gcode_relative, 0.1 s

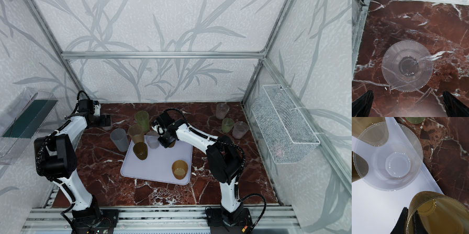R 357 -4 99, 29 28 -91, 74 -67 3, 8. L 481 379 112, 56 6 -83, 11 -99 0, 95. Camera -118 -60 883, 64 -1 -77, -1 -100 0

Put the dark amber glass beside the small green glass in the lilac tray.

T1 G91 G1 X0.4 Y-0.3 Z-0.3 A0.0 B0.0 C0.0 S3.1
T2 G91 G1 X0.4 Y-0.8 Z-1.0 A-0.4 B-0.2 C-0.2 S95.0
